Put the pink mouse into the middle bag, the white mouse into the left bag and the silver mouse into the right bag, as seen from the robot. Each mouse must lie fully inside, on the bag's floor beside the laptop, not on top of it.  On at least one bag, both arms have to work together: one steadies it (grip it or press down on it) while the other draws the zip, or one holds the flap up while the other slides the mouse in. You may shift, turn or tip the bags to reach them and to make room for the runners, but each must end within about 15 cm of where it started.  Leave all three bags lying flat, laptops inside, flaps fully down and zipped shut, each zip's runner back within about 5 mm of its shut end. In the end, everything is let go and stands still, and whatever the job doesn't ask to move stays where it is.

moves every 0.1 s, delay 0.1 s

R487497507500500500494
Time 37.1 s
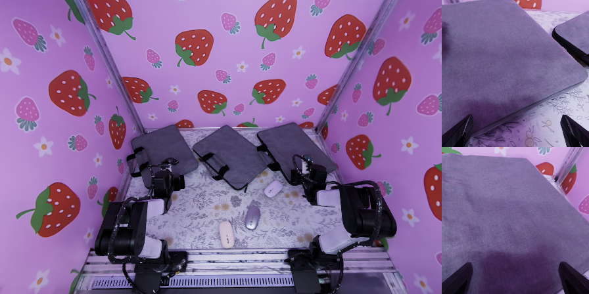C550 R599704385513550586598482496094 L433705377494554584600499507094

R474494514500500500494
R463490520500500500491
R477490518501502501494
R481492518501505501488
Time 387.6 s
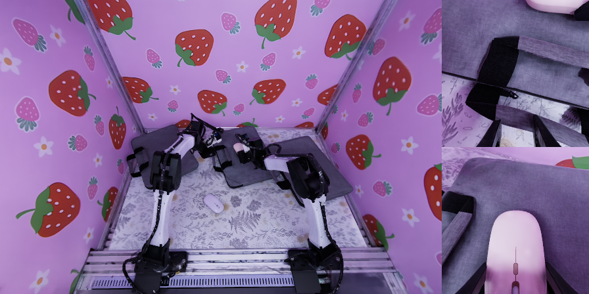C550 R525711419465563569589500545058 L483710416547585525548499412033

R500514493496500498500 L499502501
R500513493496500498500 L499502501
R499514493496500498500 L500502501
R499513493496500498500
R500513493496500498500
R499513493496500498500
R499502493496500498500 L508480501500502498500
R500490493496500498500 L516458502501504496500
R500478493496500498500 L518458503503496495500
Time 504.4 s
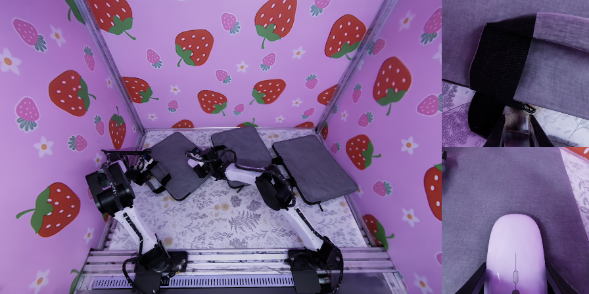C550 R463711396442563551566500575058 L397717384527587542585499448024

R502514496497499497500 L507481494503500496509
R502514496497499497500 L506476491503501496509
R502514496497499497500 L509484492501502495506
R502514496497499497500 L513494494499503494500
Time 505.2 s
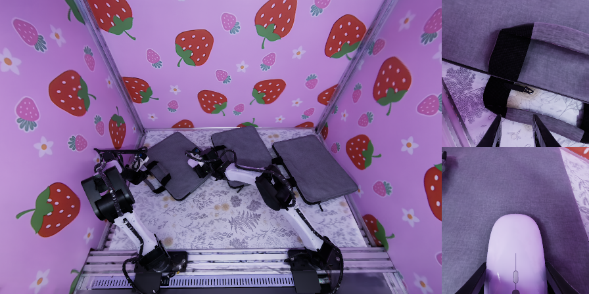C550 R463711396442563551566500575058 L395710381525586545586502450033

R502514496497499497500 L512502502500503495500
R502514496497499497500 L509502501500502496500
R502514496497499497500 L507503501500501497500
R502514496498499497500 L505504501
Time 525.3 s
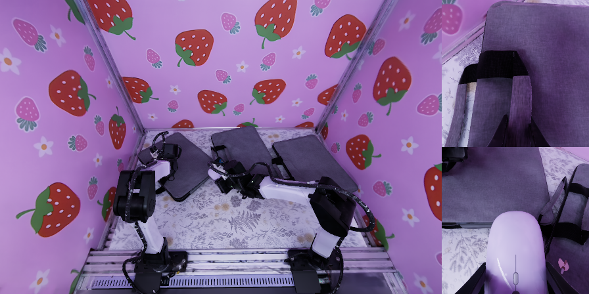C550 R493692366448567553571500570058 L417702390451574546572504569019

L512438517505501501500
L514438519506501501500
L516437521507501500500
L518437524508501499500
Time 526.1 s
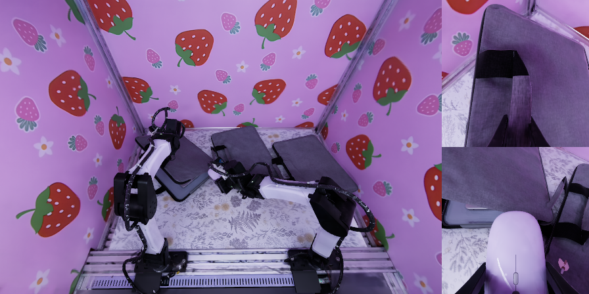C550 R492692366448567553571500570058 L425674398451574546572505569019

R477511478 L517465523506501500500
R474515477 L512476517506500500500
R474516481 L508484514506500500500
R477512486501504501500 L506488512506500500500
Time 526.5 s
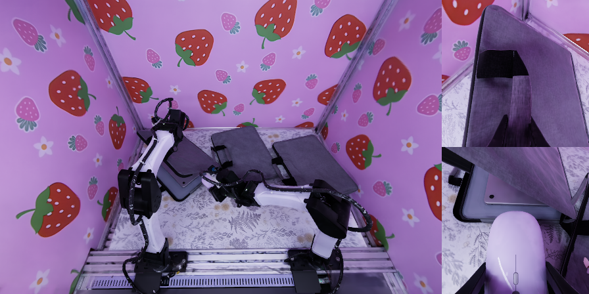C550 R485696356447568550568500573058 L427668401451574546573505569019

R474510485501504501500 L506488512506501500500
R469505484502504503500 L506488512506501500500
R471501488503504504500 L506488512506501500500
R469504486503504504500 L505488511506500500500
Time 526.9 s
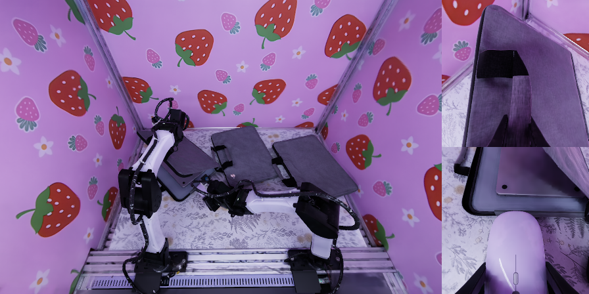C550 R477701347448569549568499573058 L428668401451574546572506569019

R471505486503504503500 L505490510506500500500
R471504489503504503500 L503492509505500500500
R474505490503504503500 L502495507504500500500
R479505494502504503500 L501497506504500500500
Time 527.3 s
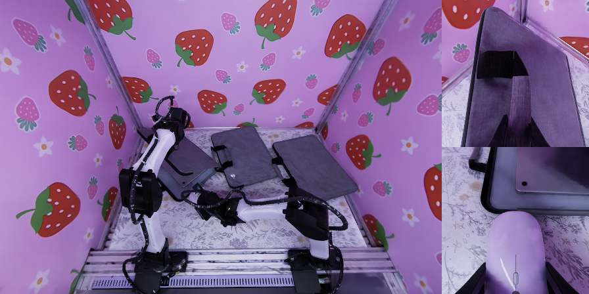C550 R470705340448569550568499573058 L429666402451573548573504568019

R482506498502504503500 L500498505503500500500
R486504501502504503500 L500498505
R486502501503504503500 L499499503
R486501501503503503500 L499500502
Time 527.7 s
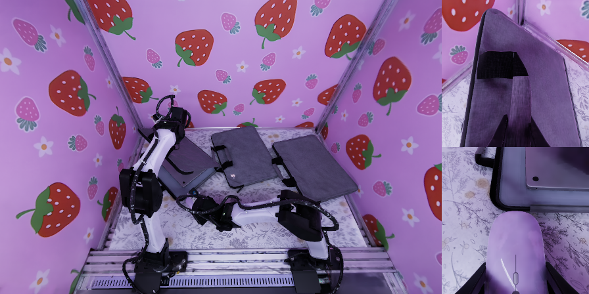C550 R467708338448569550569499572058 L429665403451571550573503568019

R486501501503503503500
R487502501502502503500
R488503501502503503500
R487502501502502503500 L498501499
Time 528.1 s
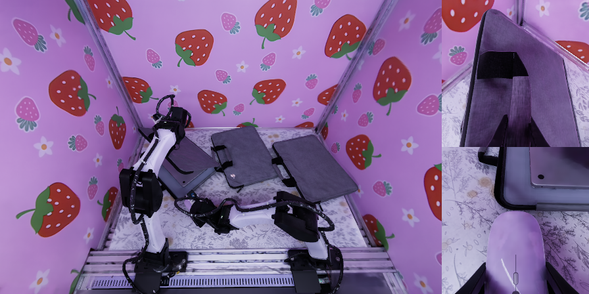C550 R465710337448569551569499572058 L429665404451571550573502568019

R487501501502502503500 L498501499
R489499502503502502500 L498501499
R491498504503502502500
R492497505503502502500
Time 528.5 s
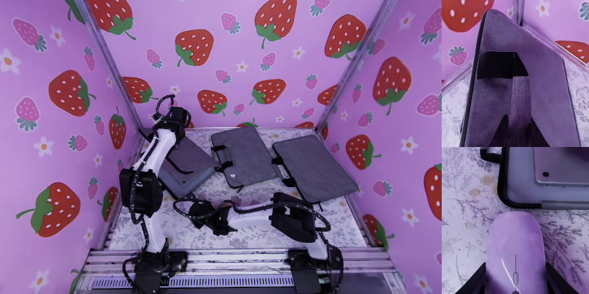C550 R464711336448569551569499572058 L429665404451571550573502568019

R492497505502502502500
R493498505502502502500
R493498505502502502500
R495499504502502502500
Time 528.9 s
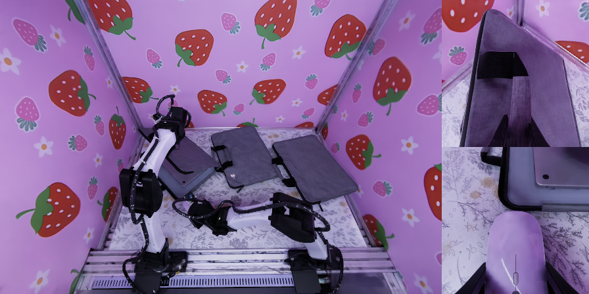C550 R463710336448568552570499572058 L429665404451571550573502568019

R497499502
R498499501
R498498500
hold
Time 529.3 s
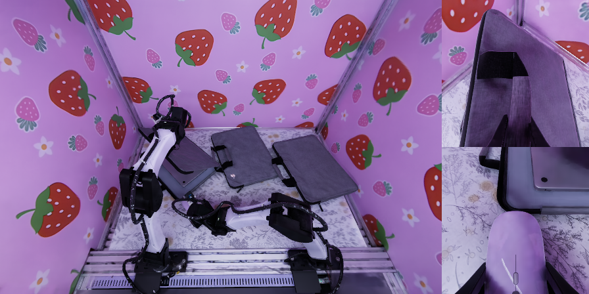C550 R462710337448567553571499571058 L429665404451571550573502568019

hold
hold
hold
R491503510
R481504520
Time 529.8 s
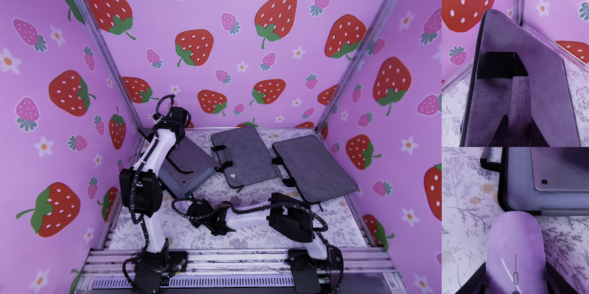C550 R461710337447566553571499571058 L429665404451571550573502568019

R473505529
R475507533
R481509532498498496500
R485511529498497494500
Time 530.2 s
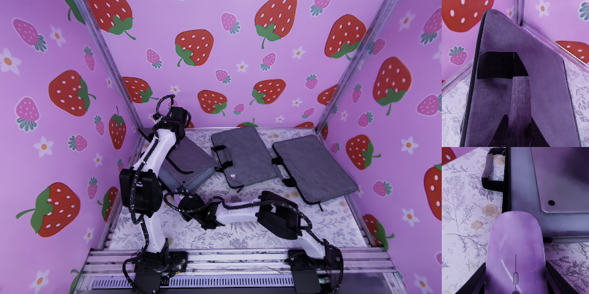C550 R450709347446563556573502569058 L429665404451571550573502568019

R486511525498496494500
R486512523498496494500
R488512522497496494500
R491511519497496494500
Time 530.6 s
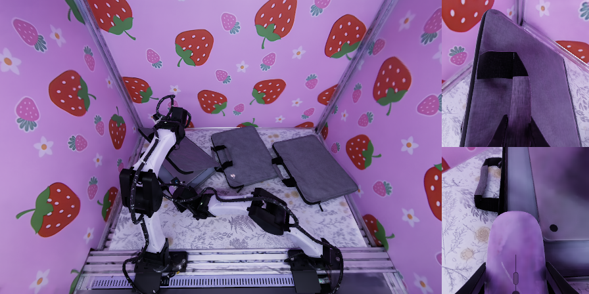C550 R442710356446563556572501569058 L429665404451571550573502568019

R494511516497497494500
R500511509497497494500
R500511507497497494500
R501511506497496494500
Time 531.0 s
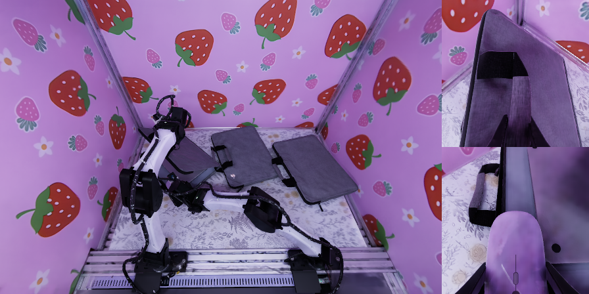C550 R439710360446564556573501569058 L429665404451571550573502568019

R499510508498497495500
R501510509498497495500
R501510509498497495500
R501509508498497495500
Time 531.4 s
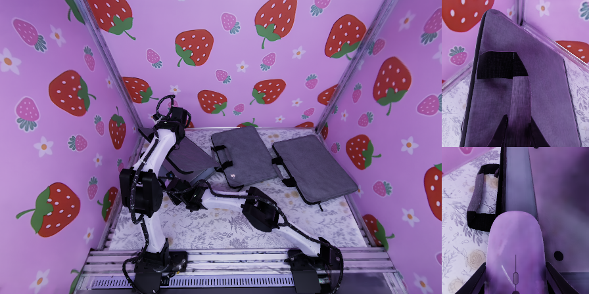C550 R437711363447564555572500569058 L429665404451571550573502568019

R501509507498497496500
R503508505497497496500
R504509503497497496500
R505509502498497496500
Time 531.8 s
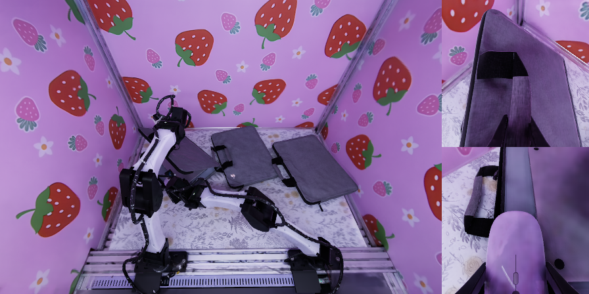C550 R436711364447564555572500569058 L429665404451571550573502568019

R505508501498497496500
R505508501498497496500
R505508501498497496500
R504507501498498497500
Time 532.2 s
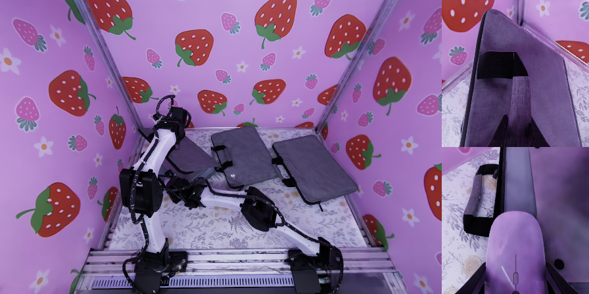C550 R437712364447565554571500570058 L429665404451571550573502568019

R503505501
R501503500
hold
R499499499
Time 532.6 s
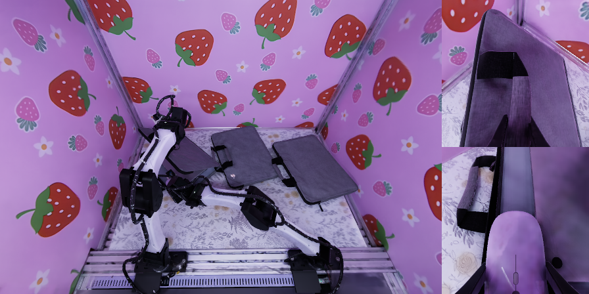C550 R438713365448567552570499571058 L429665404451571550573502568019

R499498500
R499498500
R499498500
R499498500
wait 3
R498503502
R496505504500501500500
R496507504
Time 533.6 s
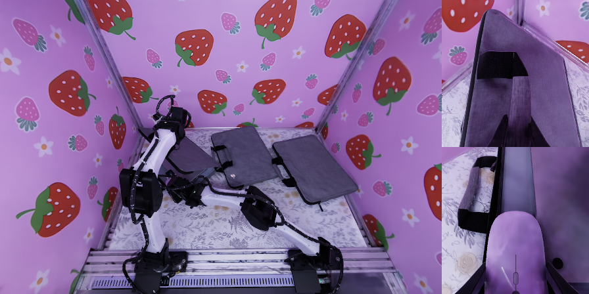C550 R437713365447567553570500571058 L429665404451571550573502568019

R499510503
R503513501
R504511501
R503511501
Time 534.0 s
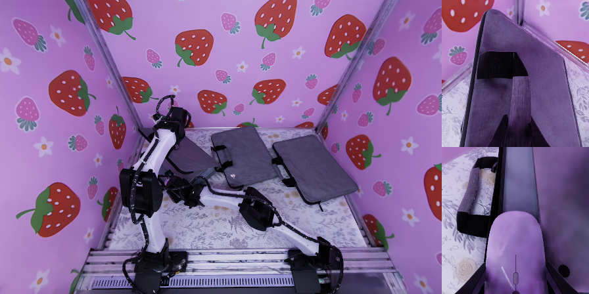C550 R436715366447567553570500571058 L429665404451571550573502568019

R503512501
R503512501
R503511501
R503508501
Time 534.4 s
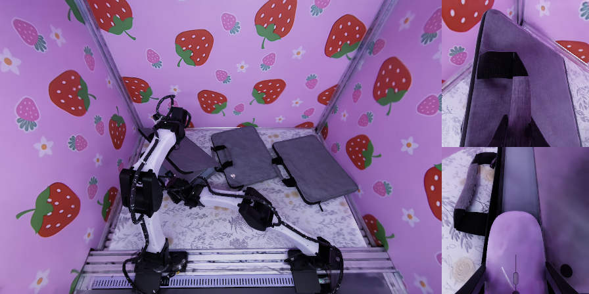C550 R436716365448567552570499571058 L429665404451571550573502568019

R502507501
R503507501
R503507501
R503508501
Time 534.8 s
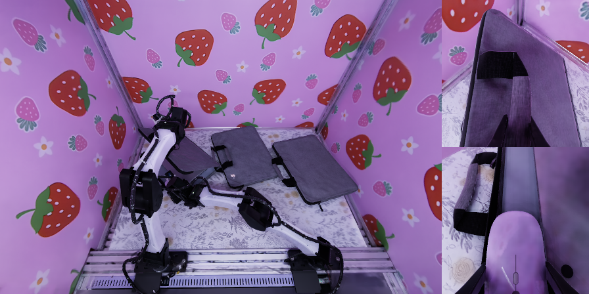C550 R436717365447567552570500571058 L429665404451571550573502568019

R503506501
R503505501
R503505501
R503505501
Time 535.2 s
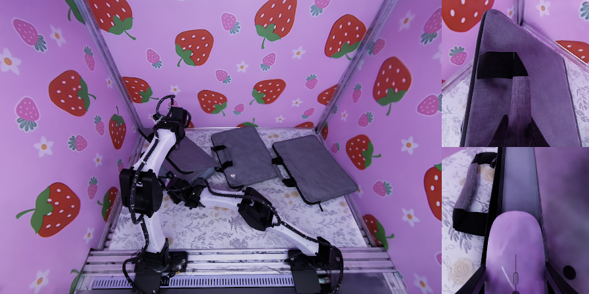C550 R436717366447566553570500571058 L429665404451571550573502568019

R504505501
R503505501
R503504501
R503504501
R503504501
R503504500
R503504500
R503504500500501499514
R503504500500501499510
R503504500500501499506
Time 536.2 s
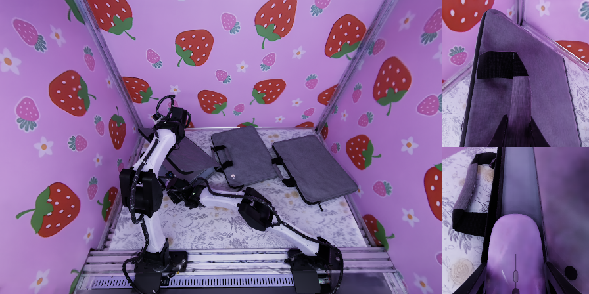C550 R436717366447566553571500571069 L429665404451571550573502568019

R502503500
R502502500
R502502500
R502495499
R503487498
R507484492
R511481486
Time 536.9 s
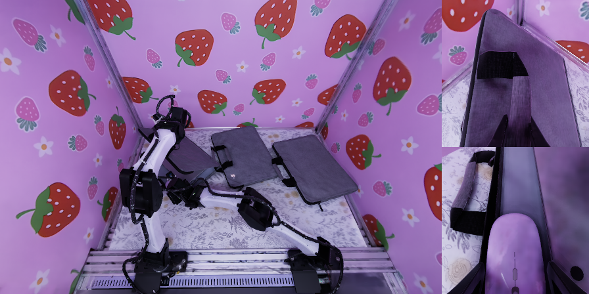C550 R436718366447566553571500570068 L429665404451571550573502568019

R516482477
R518483470
R517484466
R514486461 L499498501
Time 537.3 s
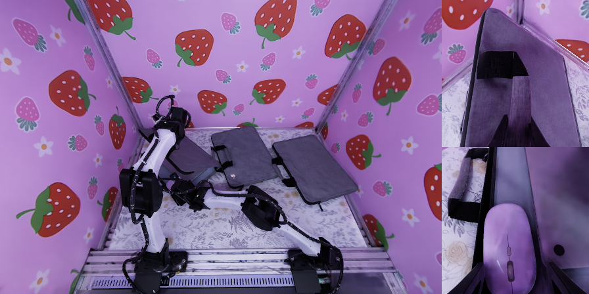C550 R444715362451566557573497568068 L430666403452572550573501569019

R513489456498497502500 L499498501
R514492453497496501500 L499498501
R517495453496496501500 L498498501
R516498456495496500500 L498498501
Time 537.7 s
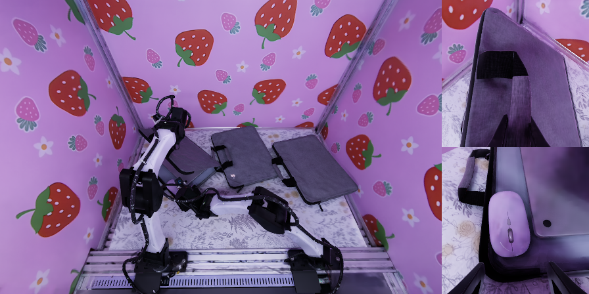C550 R451713353451565558574495567068 L430666403452572550573502568019

R512495462495496502500 L498498501
R497474478498497508500 L499498501
R497473480499496507500 L499498501
R494473481499496507500 L499498501
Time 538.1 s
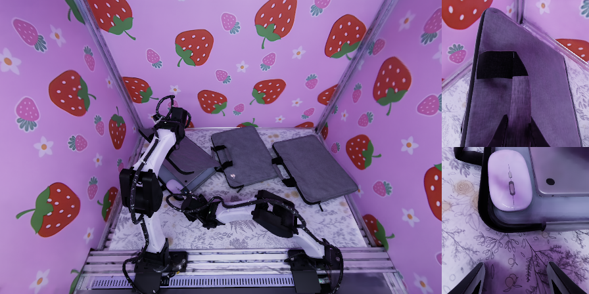C550 R458719346455570556574494568068 L430666403452572550573502568019

R495473480500496507500 L499498501
R493472481500496508500 L499498501
R493472482500496508500 L499498501
R492472484500497508500 L498498501
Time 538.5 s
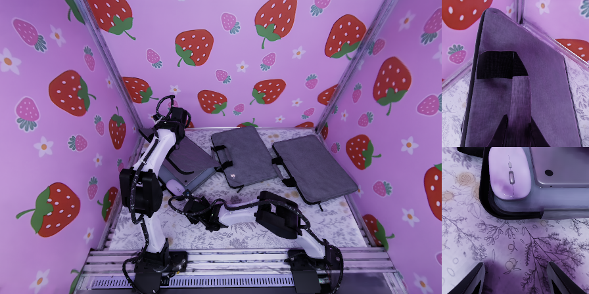C550 R461719343455570555573494568068 L430666403452572550573502568019

R492472484500497508500 L498499501
R491472484500497508500
R489472486500497508500
R487472489500496508500
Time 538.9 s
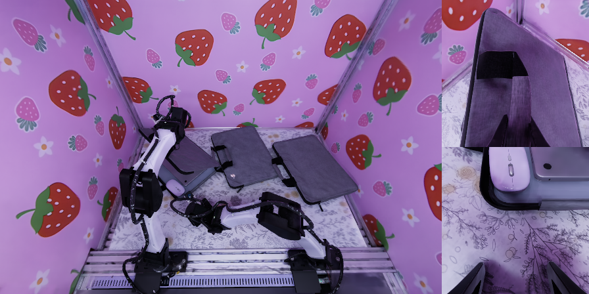C550 R463719341455570555573494568068 L430665404452572550573502568019

R486472490500496508500
R486472491500496508500
R486472491500496508500
R486472491500496508500
R486473491500497508500
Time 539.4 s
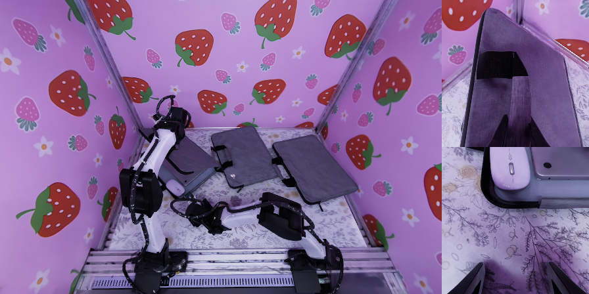C550 R462717340454570555573495568068 L430665404452572550574502568019

R488477494500497507500
R492486497500498505500
R495495500
R497499501
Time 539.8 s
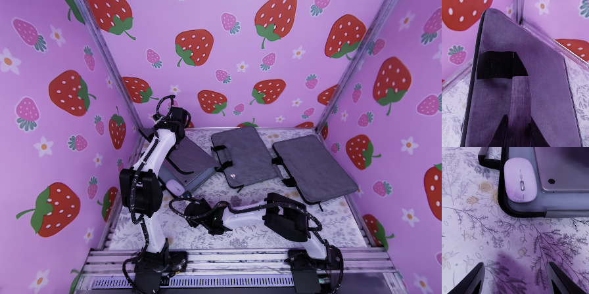C550 R460712338449567553571499570068 L430665404452572550574502568019

R498500502
R499501502
R499501502
hold
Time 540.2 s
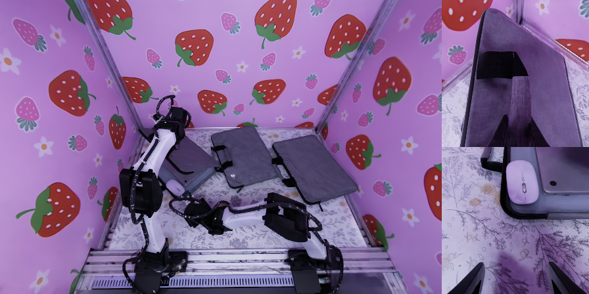C550 R459711338448567553571500570068 L430665404451572550574502568019

R500502501
R500502501
hold
R500502500
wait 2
R511493505
R521483510
R531476516500500499495
R535468522501500500495
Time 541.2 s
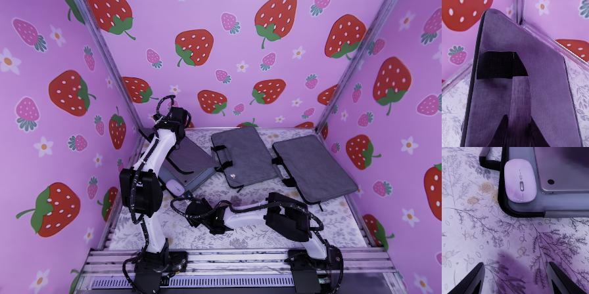C550 R463710340448567553571499570066 L430665404451571550573503568019

R527473518
R527483518500499499488 L497507496
R528492520499498497494 L493514492
R533494524499497496488 L489521489
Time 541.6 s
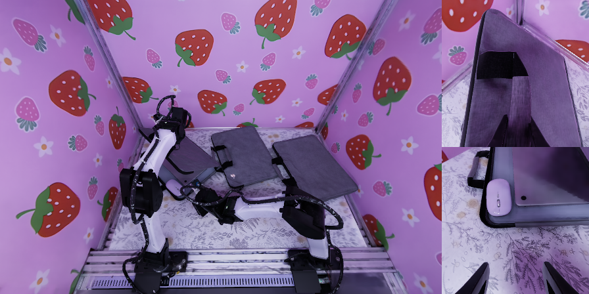C550 R470702347447565555572501569054 L429667403449571549573505568019

R527492520499498497488 L493515491501501497500
R526489519499497498488 L494513492503501495500
R526489519499496498488 L494514492504501494500
R530490522499496497488 L492519490503501494500
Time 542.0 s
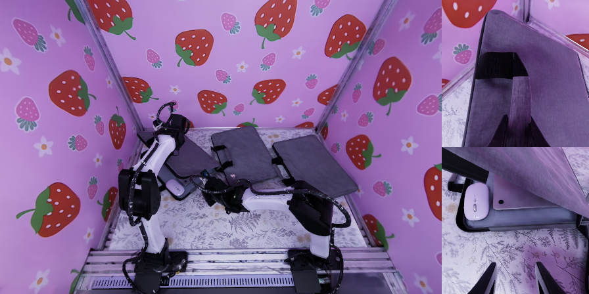C550 R478698357447565555573501569037 L425674400447570548573508568019

R526493518499497497488 L495514492503501494500
R526493518499497497488 L496514493503501494500
R526493517498496497488 L495515492503501493500
R530492521498496497488 L494520491503501493500
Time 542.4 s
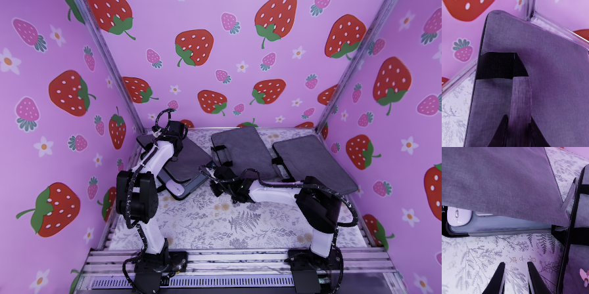C550 R485695366448565556573500568019 L423680398447570548573508568019

R525492516499497498489 L496515493503501493500
R515494506499497499492 L495521492502501494500
R505496495499496499494 L494527491503501494500
R501498490499495499495 L493536489503501493500
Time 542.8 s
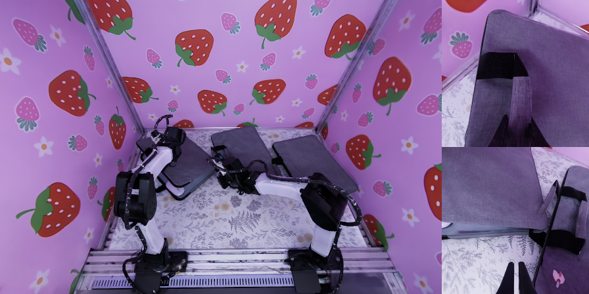C550 R492694373449565556574500567001 L421687395447570548573508568019

R502498491499496499500 L493538489503501494500
R502498492499497499500 L497524493502501494500
R503498492 L498523494502501494500
R503499493 L499524494501502495500
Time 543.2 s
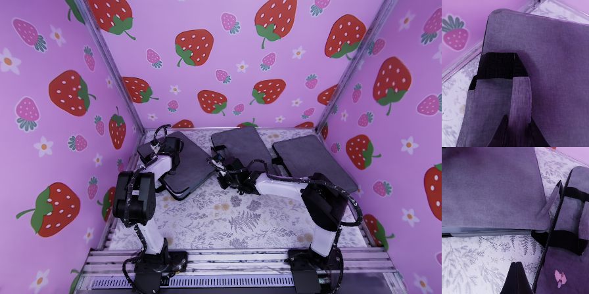C550 R492693372448566555573500569000 L418696393448569550572506569019

R502501495499499499504 L498529494500502495500
R500503496 L499524495499502495500
R500503498 L500524495498501495500
R500502499 L500524495498501495500
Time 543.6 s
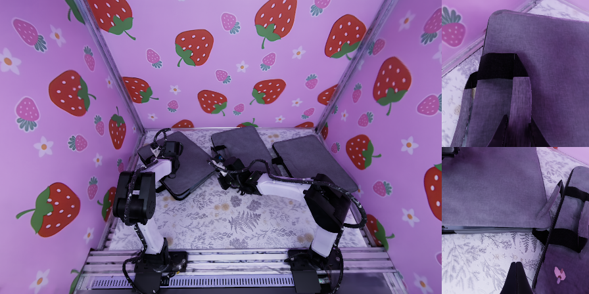C550 R492693370448566554572500570000 L418700393448569551572504569019

L500525495498502495500
L500524495498502495500
L501520496498502495500
L501518496498501495500
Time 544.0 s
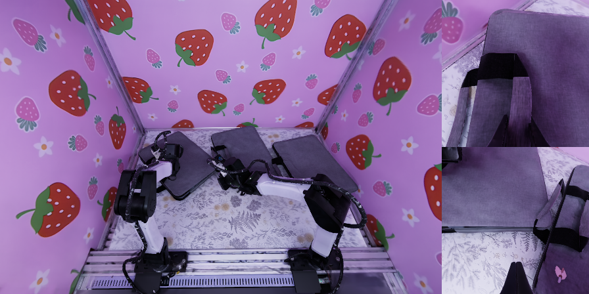C550 R492693370448566554572500570000 L417704392448569551572504569019

L501519496498501495500
L501521495498501495500
L501521495498502495500
L502518495499502495500
